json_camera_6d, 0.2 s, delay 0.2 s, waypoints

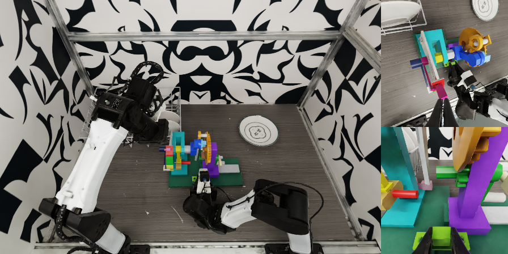R 44 207 883, -4 -60 80, 100 -1 4, 21. L -85 39 689, 37 35 86, 92 -4 -38, 0. Camera 887, 1 -63 -78
{"right": {"position": [0.044, 0.207, 0.883], "rotation": [0.015, -0.798, -0.603, 0.999, -0.010, 0.039], "gripper": 0.021}, "left": {"position": [-0.085, 0.039, 0.689], "rotation": [0.101, -0.936, 0.336, 0.924, -0.037, -0.381], "gripper": 0.000}}

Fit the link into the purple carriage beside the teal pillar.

{"right": {"position": [0.044, 0.209, 0.885], "rotation": [0.004, -0.802, -0.598, 0.999, -0.019, 0.032], "gripper": 0.009}, "left": {"position": [-0.084, 0.039, 0.689], "rotation": [0.100, -0.939, 0.328, 0.924, -0.034, -0.380], "gripper": 0.000}}
